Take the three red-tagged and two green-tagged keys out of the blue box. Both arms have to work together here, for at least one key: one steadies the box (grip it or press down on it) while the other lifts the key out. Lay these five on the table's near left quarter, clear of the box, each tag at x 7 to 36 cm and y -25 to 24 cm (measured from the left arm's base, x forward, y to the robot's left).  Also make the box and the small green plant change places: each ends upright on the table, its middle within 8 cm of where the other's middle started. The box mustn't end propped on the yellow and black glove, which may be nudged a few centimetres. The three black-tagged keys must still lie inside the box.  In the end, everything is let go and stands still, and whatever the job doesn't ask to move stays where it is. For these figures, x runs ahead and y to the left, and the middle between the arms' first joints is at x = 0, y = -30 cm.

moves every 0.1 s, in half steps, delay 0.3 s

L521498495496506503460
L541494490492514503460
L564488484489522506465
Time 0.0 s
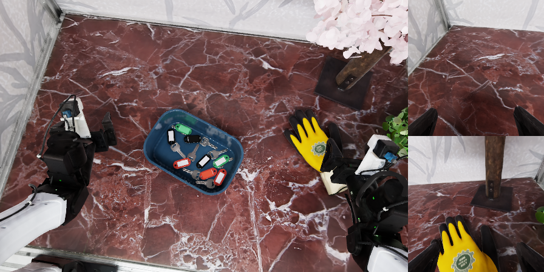C572 R587665297505532595599511491088 L426668316488544589599503512088

L580478482487528506485
L581476486487528506492
L583478486485528508500
L582484482483530509500
L582486480483530509500
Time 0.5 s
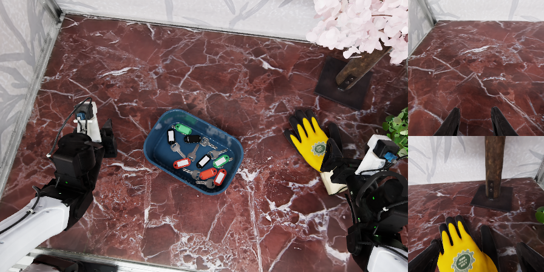C572 R587665297505532595599511491088 L435668313497549587600505500035

L582486480483530509500
L586486479483530509500
L584486480483530509500
L586490477483532509500
L586500477481532511500
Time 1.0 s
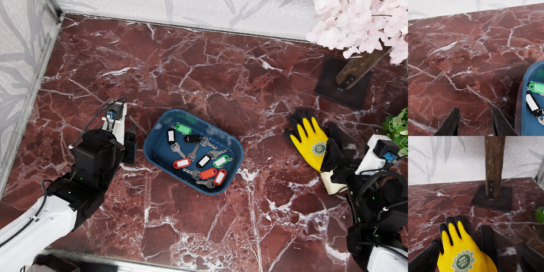C572 R587665297505532595599511491088 L452667309511559580598508480035

L583508476479532511500
L585510475479532511500
L585506475481532509500
L585504475481530509500
L587504475481532509500
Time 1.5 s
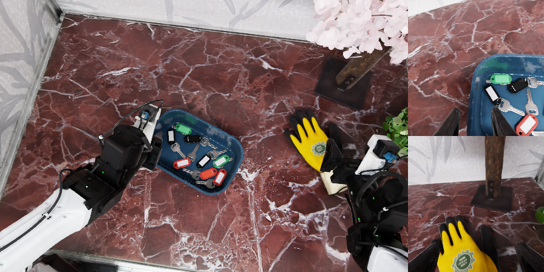C572 R587665297505532595599511491088 L469665305524568570591509460035

L587504475481532509500
L583504476481532509500
L585506471481534509500
L587506471481534509500
L584508469481534509500
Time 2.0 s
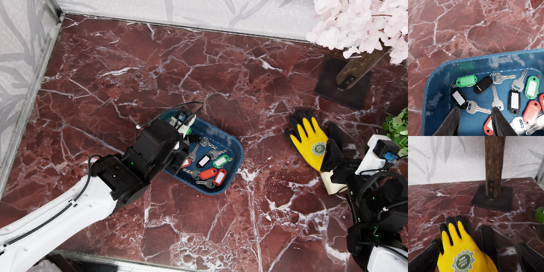C572 R587665297505532595599511491088 L486667301533576556581508442035

L584510469479536509500
L582514468479536511500
L573514471481534509500
L552528472485524508500
L531538477489516506500
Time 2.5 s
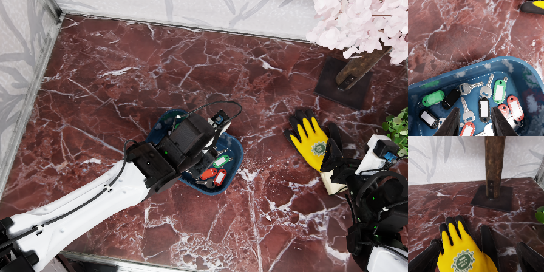C572 R587665297505532595599511491088 L503668298539583540567504426035

L520542483493510505500
L519538491494508503500
L519530495498508500500
L522522497500508498500
L518516499502506498500
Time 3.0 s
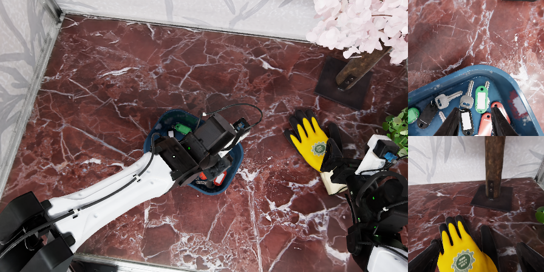C572 R587665297505532595599511491088 L511674294539588528559500419035

L516518498
L512522498
L510528497
L507528495
L507522495
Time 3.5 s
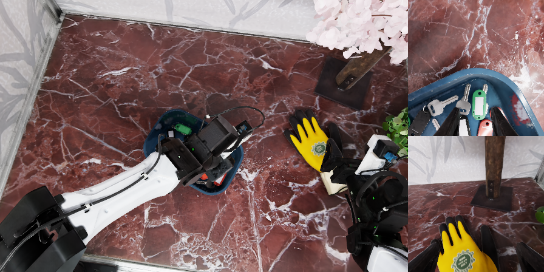C572 R587665297505532595599511491088 L512677294539588527557500418035

L508514497
L508510497
L508510497
L505510495
L503508495
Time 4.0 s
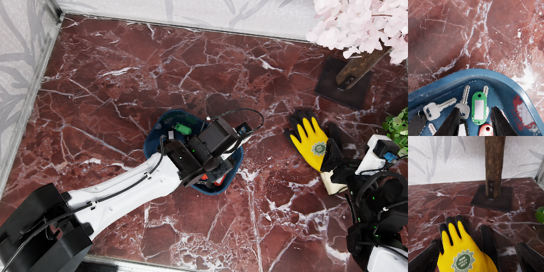C572 R587665297505532595599511491088 L512679294540588527557500418035

L502504498
hold
hold
hold
hold
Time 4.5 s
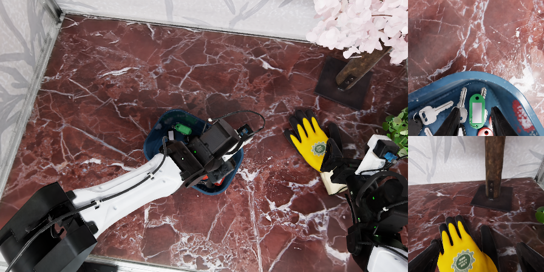C572 R587665297505532595599511491088 L513680294540588527556500417035

L502514500498502500500
L504526501
L504534501
L502536502
L502526502
L505520503
L502516502
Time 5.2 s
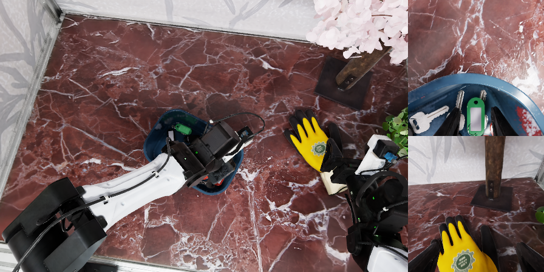C572 R587665297505532595599511491088 L514685294539588525555499417035

L498516500
L495516497
L493516495
L491516495497502505495
L491516495497502505495
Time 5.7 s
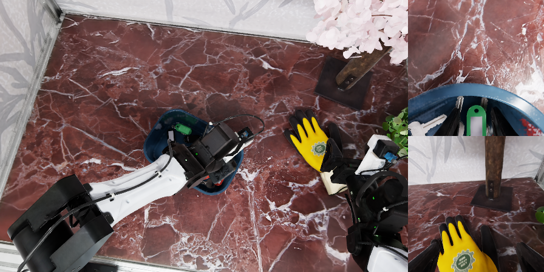C572 R587665297505532595599511491088 L515686295542587527555499416035

L491516493497500505494
L491514493497500505494
L491514493497500505494
L489514492495500505494
L489514492495500505494
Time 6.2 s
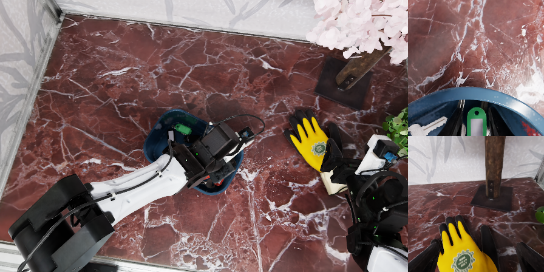C572 R587665297505532595599511491088 L515686295542586527554500416027

L489514492495500505494
L491514491495500505494
L490512489495500505495
L491512491495500505495
L491490491495500505507
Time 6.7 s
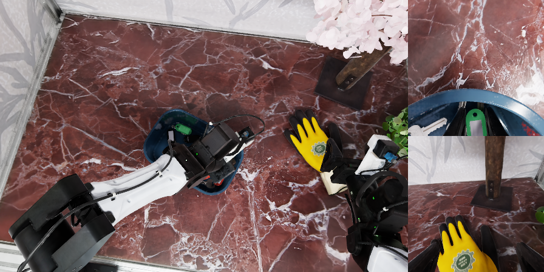C572 R587665297505532595599511491088 L515687295543586528554500416021

L491468491
L493438493
L493408495
L490374501
L496342513509498493500
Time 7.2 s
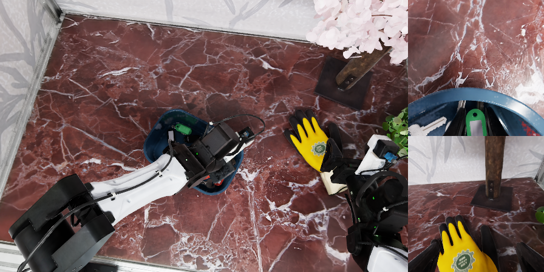C572 R587665297505532595599511491088 L515687294542587526554499416021

L512344525516498484500
L526360537521498477500
L520354540523498476500
L510336541521498479500
L516338542525500476500
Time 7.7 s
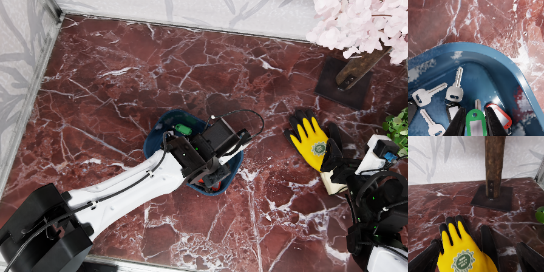C572 R587665297505532595599511491088 L509679289532593517554497416021

L525352543526500472500
L524370537524500474500
L521380533523500476500
L524384537525500476500
L528388540526498474500
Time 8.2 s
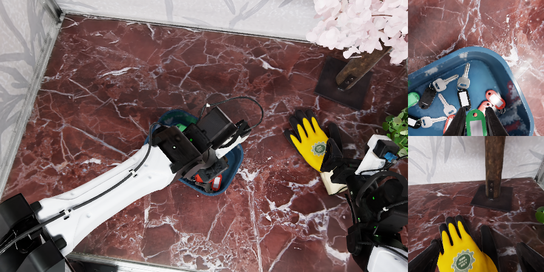C572 R587665297505532595599511491088 L507669290532594516554496416021

L530392540526498474500
L532392542526498474500
L534390541528498472500
L535392543528498472500
L530404538526500474500
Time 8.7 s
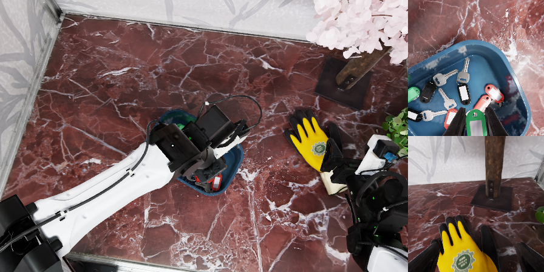C572 R587665297505532595599511491088 L505668289530594514554495416021

L522428529521500481500
L513462518513500490500
L505492509
L500506502
L500508500
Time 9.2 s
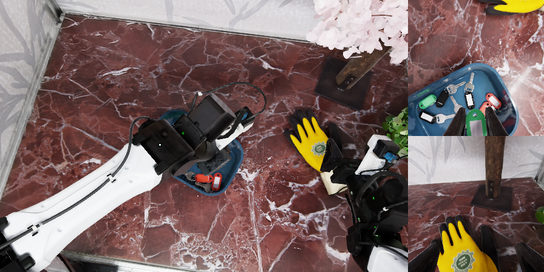C572 R587665297505532595599511491088 L509655294541588524554498416021

L500508500
L500508500
L500508500
L500508500
L502508500
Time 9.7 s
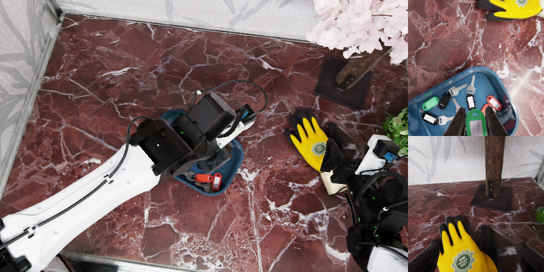C572 R587665297505532595599511491088 L509654294541587525554499416021

L502508500
L502506500
L500504500
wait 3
L489500479500502500500
L476502463500504500500
L461504439500508500500
L450496422500510498500
L456484422503510495500
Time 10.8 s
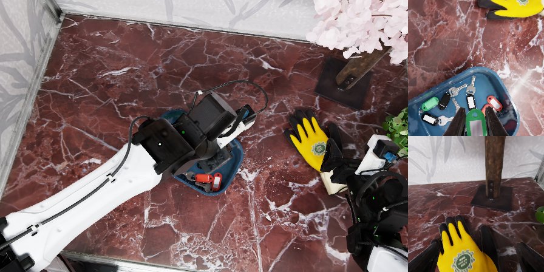C572 R587665297505532595599511491088 L509655294541588525554499416021

L458482421503510493500
L458490419503512495500
L453500416501512496500
L450514420500512498500
L446526425500512498500
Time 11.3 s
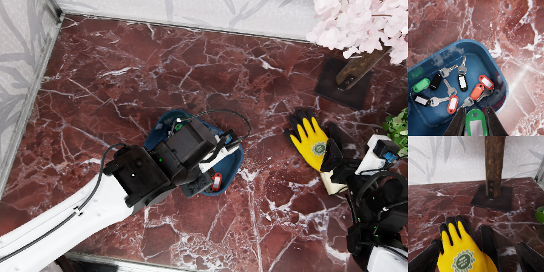C572 R587665297505532595599511491088 L500655281541588523550499413021

L448534433500514498500
L452552448499514496500
L459564466499514496500
L463574479499514494500
L456570488499512494500
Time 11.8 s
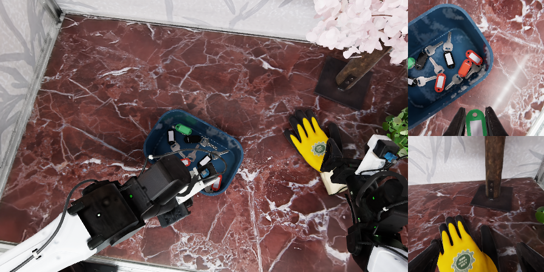C572 R587665297505532595599511491088 L489659267542588521544500410021

L450560491503512492500
L465536493504512489500
L458526490504512489500
L448524489503514492500
L456520486501512494500
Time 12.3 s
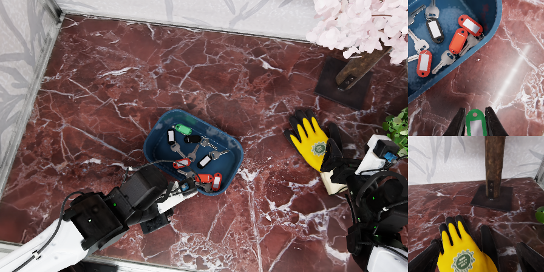C572 R587665297505532595599511491088 L478674264541590517540499408021

L453528481499512496500
L450538477495512497500
L444544476495510497500
L448544477497508496500
L470536478499510494500
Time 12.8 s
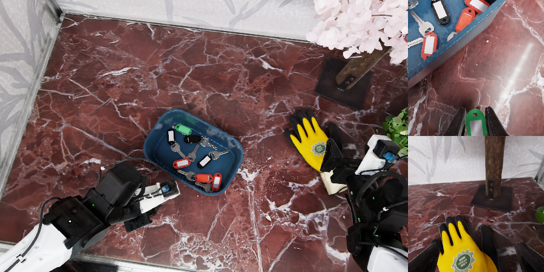C572 R587665297505532595599511491088 L469678265544588518537500407021

L487530480499510494500
L500516484499510492514
L502510484499508494513
L501510482497504494508
L499510480495504497500
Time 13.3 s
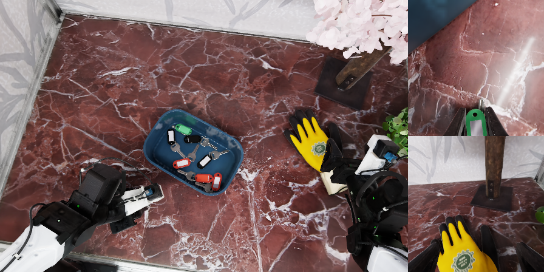C572 R587665297505532595599511491088 L461685264544588517536500407023

L499510478493502497500
L499510478493502497500
L499484482495502497500
L501454490
L511424504495504509500
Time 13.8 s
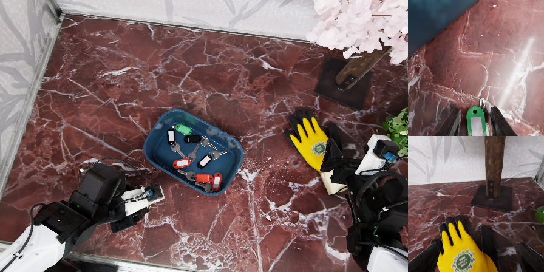C572 R587665297505532595599511491088 L461686263545588516534500406033

L519406517489506524500
L526410528484508541500
L520428525480506554500
L512456527477504562500
L510472529479504564500
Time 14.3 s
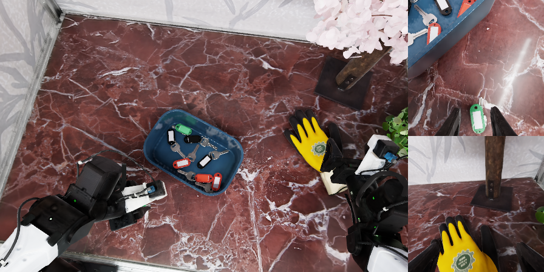C572 R587665297505532595599511491088 L465673266545588515529501404033

L494488517483500551500
L497502521487502548500
L504508528489504548500
L520508538491508546500
L527516545493510546500
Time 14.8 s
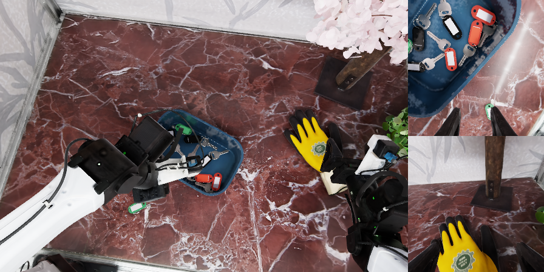C572 R587665297505532595599511491088 L475664276520598504521500402033

L521518543493512548500
L516518540493512546500
L504532526493510537500
L487538508494506529500
L482538499496504525500
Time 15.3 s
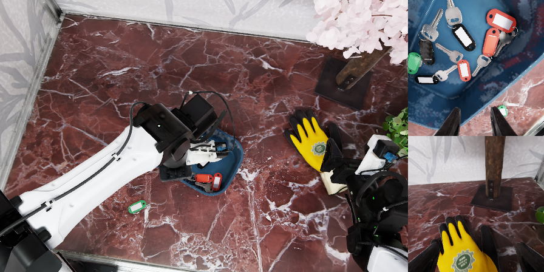C572 R587665297505532595599511491088 L486667287498600499515500401033

L486534500497504519500
L492532501498504516500
L494524503500504514500
L494520503500502512500
L494520503501502510500
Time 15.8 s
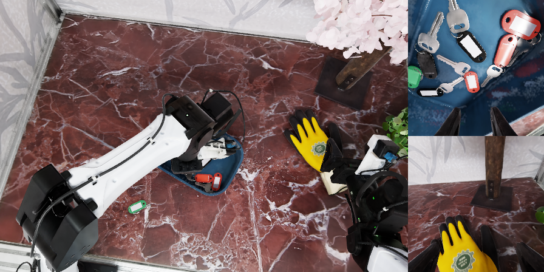C572 R587665297505532595599511491088 L488674290487599497512498401033

L494520501501502508500
L492524499501502508500
L489528496497502510500
L487524494498502512500
L487518494498502512500
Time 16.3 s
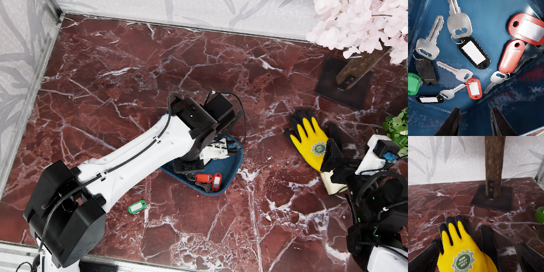C572 R587665297505532595599511491088 L489677291487599498512499401033

L485514492498502512500
L485512492498502512500
L484512490498502512500
L484512490498502512500
L484512490496502511500
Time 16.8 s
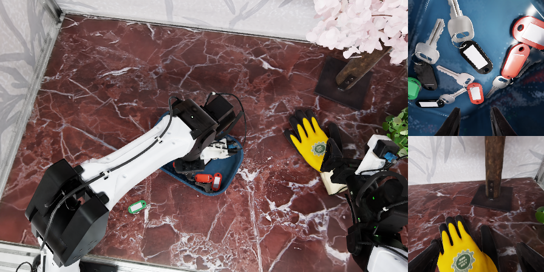C572 R587665297505532595599511491088 L489679291487599498512500401033

L487510492495500509500
L489504494497500507500
L493500495
L496498499
hold
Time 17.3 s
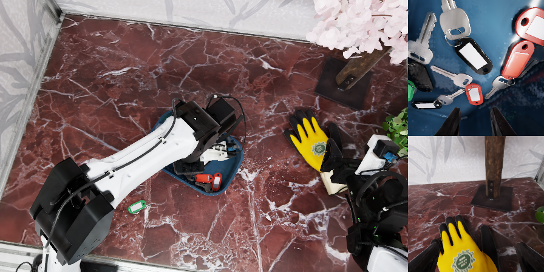C572 R587665297505532595599511491088 L488680291483599497511499401033

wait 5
L500502502500494498500
L498504502500488498500
L497510505500480498500
L497516505500472500500
L497520507500472498500
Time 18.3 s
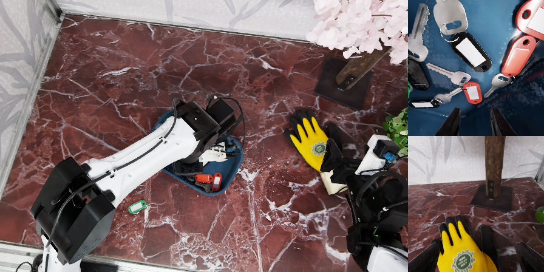C572 R587665297505532595599511491088 L487681290482598497511499401033

L497526507500474498500
L499532506500482498500
L503538506500488498500
L507538505501492496500
L507536507501492496500
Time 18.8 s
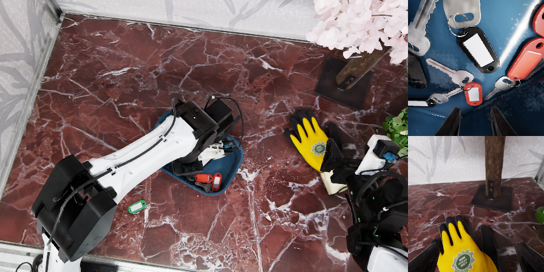C572 R587665297505532595599511491088 L486683290481598495521499402033

L507524507501492496500
L509516509501494496500
L507510507501494496500
L507510507501494496500
L507510505499494496495
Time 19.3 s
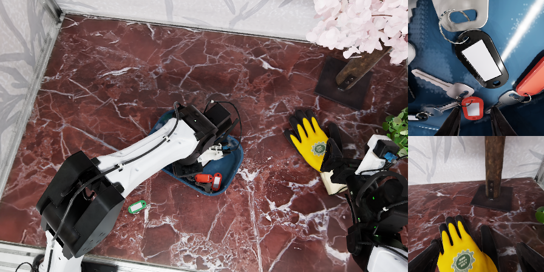C572 R587665297505532595599511491088 L485687290480598495523499403033

L505508505499494496495
L505508505499496496494
L505506503499496496494
L505506503500498498494
L504506499500500498494
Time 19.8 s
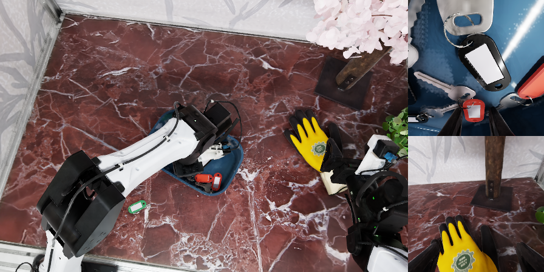C572 R587665297505532595599511491088 L486688291481598495525500403029

L504506499500500498494
L504506497498500498494
L501506496498500500495
L501506496498500500495
L501484496498500500507
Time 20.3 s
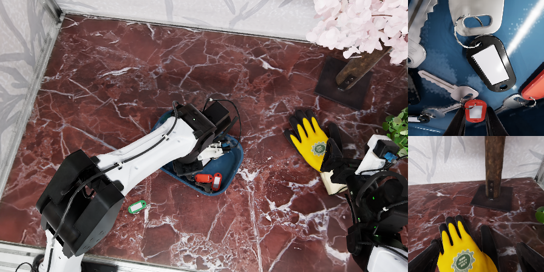C572 R587665297505532595599511491088 L485688291482598495526500403021

L501462496
L504432497
L502404502
L503378506504500499500
L499364504506502499500
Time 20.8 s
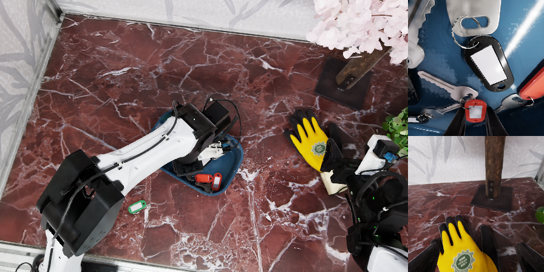C572 R587665297505532595599511491088 L486687291482598494526499404021

L496352501508502499500
L494342499510502497500
L491358495508500497500
L487380492508500499500
L482414487
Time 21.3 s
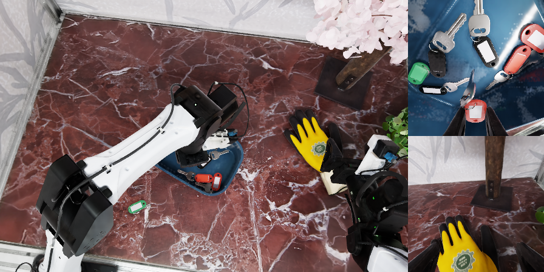C572 R587665297505532595599511491088 L489672294485599494527499404021

L480438485
L484448488
L487450494508502499500
L489450496508502499500
L492450497510502497500
